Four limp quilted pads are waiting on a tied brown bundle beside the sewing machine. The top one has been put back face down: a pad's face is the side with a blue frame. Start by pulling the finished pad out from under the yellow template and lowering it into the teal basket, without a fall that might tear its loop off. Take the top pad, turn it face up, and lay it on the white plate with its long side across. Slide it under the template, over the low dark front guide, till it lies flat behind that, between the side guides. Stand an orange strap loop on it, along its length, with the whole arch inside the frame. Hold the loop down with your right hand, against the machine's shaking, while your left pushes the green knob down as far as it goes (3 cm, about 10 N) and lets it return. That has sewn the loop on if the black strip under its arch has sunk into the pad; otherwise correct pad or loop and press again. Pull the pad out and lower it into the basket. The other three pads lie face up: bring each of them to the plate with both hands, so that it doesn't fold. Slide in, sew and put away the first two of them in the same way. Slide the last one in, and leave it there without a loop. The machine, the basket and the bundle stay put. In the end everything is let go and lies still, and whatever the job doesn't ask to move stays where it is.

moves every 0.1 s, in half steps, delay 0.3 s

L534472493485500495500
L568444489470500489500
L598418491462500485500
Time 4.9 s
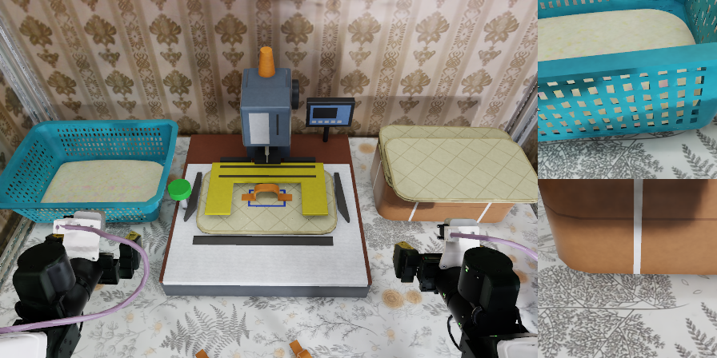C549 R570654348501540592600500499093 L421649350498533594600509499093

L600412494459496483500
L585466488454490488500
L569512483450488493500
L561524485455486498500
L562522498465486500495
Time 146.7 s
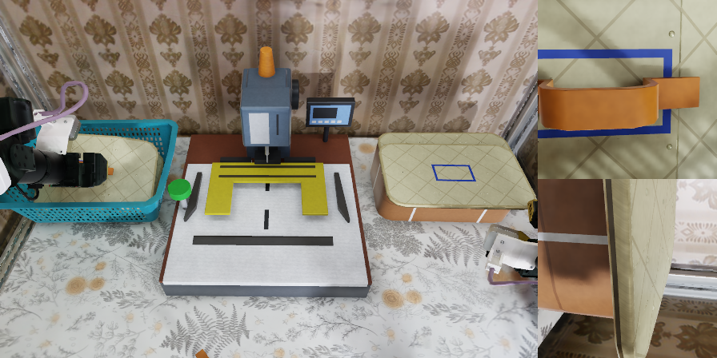C549 R611645355505522597504403522064 L403638378504576565600497497077

R487460530523494497500 L496464520516496502500
R489468541516496500500 L494464519516498502500
R486492542507496504500 L495468515514498501500
R483512541501496506500 L495472511512498503500
R485524540496498509500 L499478506508498502500
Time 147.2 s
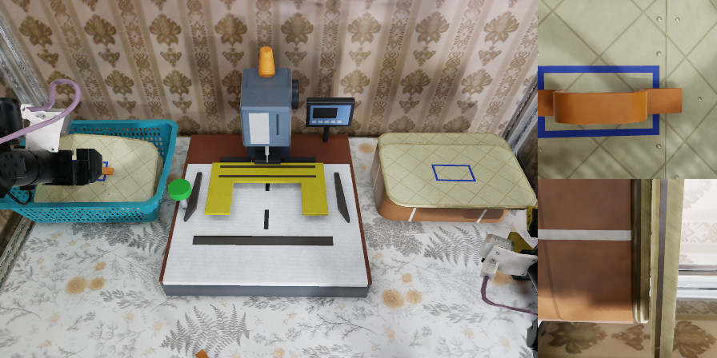C549 R614647359504505600500400505071 L403632378503570572600498498077

R489528539493500511500 L498484502
R492536527491502512500 L498486500
R493544513489504512500 L498490498
R493548503487504511500 L498492498
R492546500487504511500 L498496498
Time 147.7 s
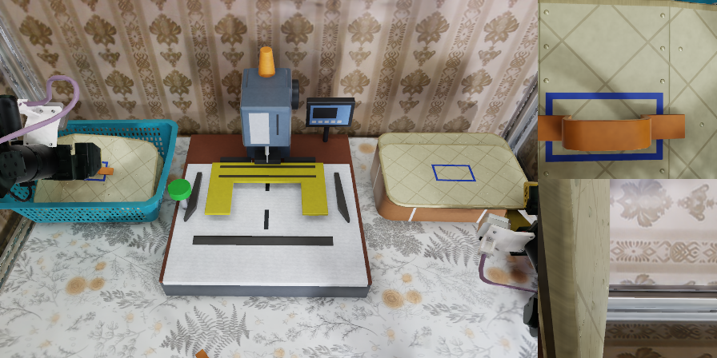C549 R612641367500498600497400498071 L403630380503566575600498498077

R492546500489502512493
R490544500489502512493
R492538500490502510486
R494524499494502507486
R499512496497502503486
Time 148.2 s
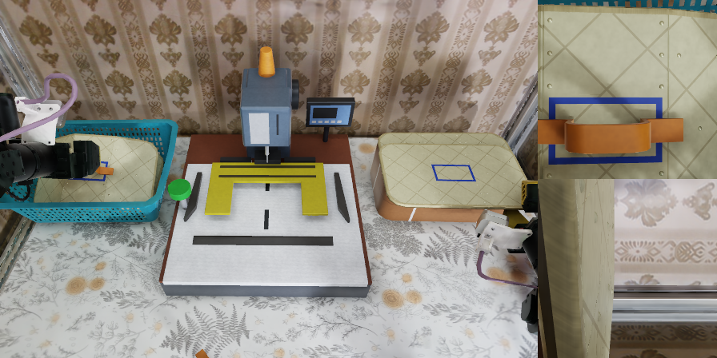C549 R612643368501500600498400500066 L403628380502565576600498498077

R499510496498500502486
R499506496498500502486
R499504496498500500486
R499504496498500500486
R498502498500500500486
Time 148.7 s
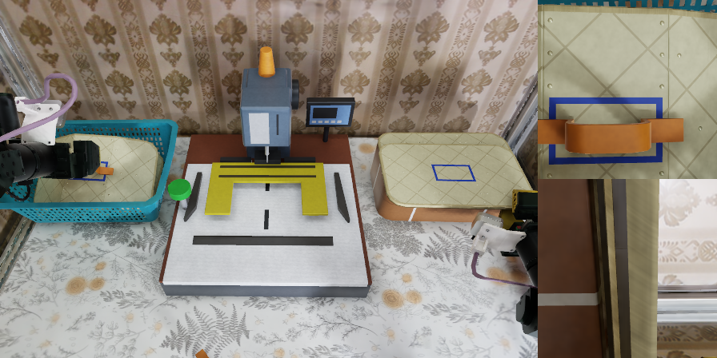C549 R612646369502503600502400503040 L403628380502565576600498498077

R500500500500500500486
R500498500500500500487
R500498500500500500489
R500498500500500500492
R500504500498500502493
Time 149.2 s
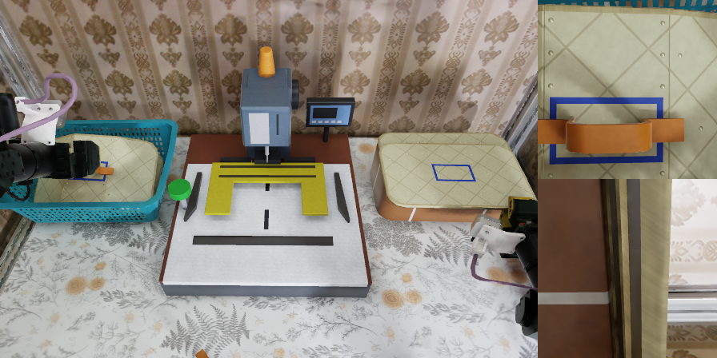C549 R611647368502504600502400504014 L403628380502565576600498498077

R500510500496500501494
R500510500496500501495
R500510500496500501495
R500510500
R500508500
R500508500
R500506500
R500506500
R500506500
R500506500
R500506500
R500506500
R500506500
R500506500
R500506500
R500506500
R500506500
R500506500
R500492502487500501493 L549492474503496486500
R500480502477500501493 L598486448507492471500
R501470504469500501493 L637476426511486459500
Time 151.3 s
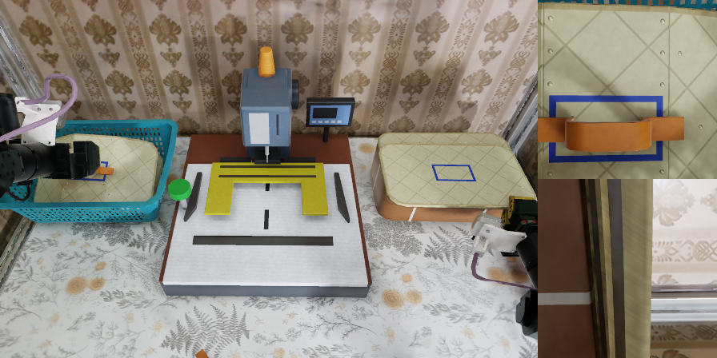C549 R611645368502502600502400502007 L403628380502565576600498498077

R501466506467500501493 L647452430521482453500
R500466508467500501493 L637444439524476450500
R500466508467500501493 L628450441522470448500
R499478506478500499493 L629462447519468445500
R499490504486500499493 L630468451515468442500
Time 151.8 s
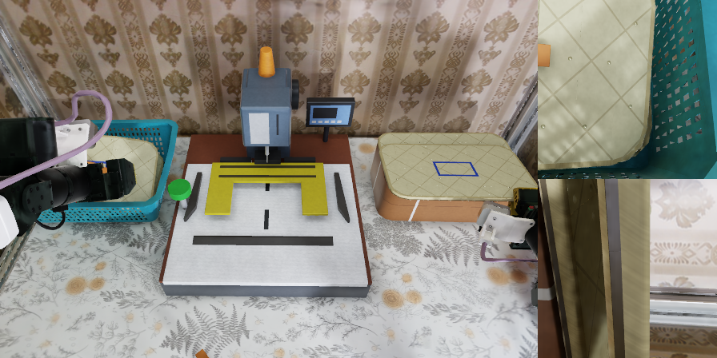C549 R612640369502517599503401517007 L427628365512565575598481500077

L633474466512468437500
L632476478511468435500
L637482492508468428495
L642488499506468426495
L648500509503470423494
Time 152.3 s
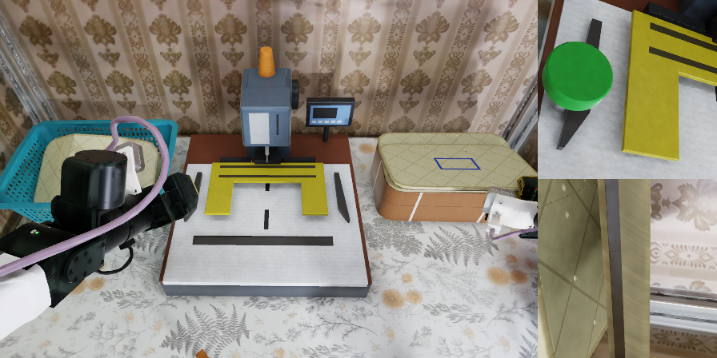C549 R612636370501528596503404528007 L458624351524556580588452507077

L651510513499472422500
L652506518500472420500
L653490520502472418500
L654472528505474421495
L650462534509478424495
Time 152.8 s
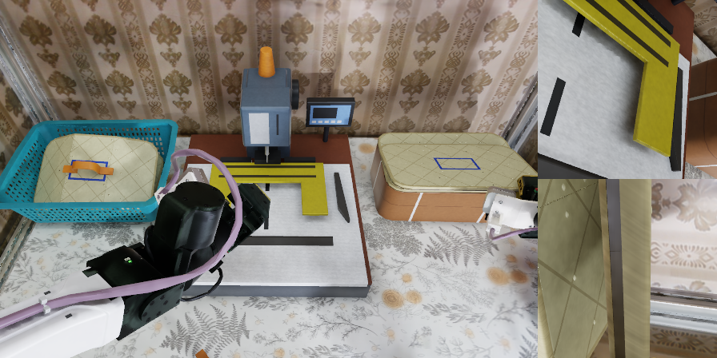C549 R612636370501528596502404528007 L490627346536547581562423517070

L639468537508480436500
L630480540504484446500
L624490540502486455500
L620498539502490464500
L616506538501492469500
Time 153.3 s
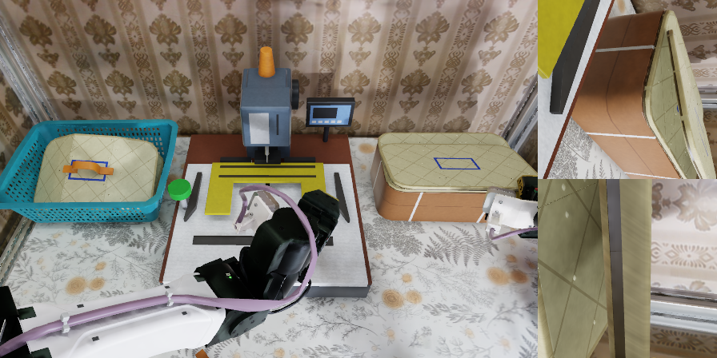C549 R612636370501528596502404528007 L520629346544535583529407523066

L617514535500494473500
L611518535499494475500
L603526533497494479500
L584534537495494487500
L569542540494496492500
